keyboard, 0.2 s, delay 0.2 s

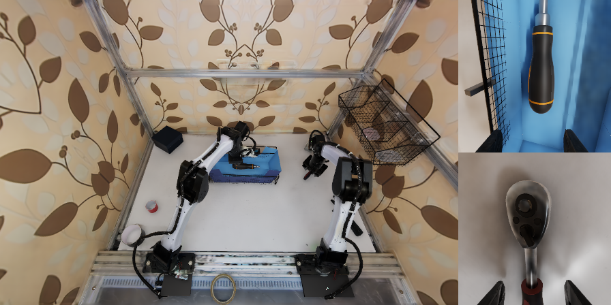R 439 857 564, 14 98 15, 68 1 -73, 50. L 37 769 590, 13 96 26, -1 27 -96, 51. Camera 880, 0 77 63, 100 0 0

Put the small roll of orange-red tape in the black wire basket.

R> d1 x21 L> a18 s10 k3 q1 j1 z5
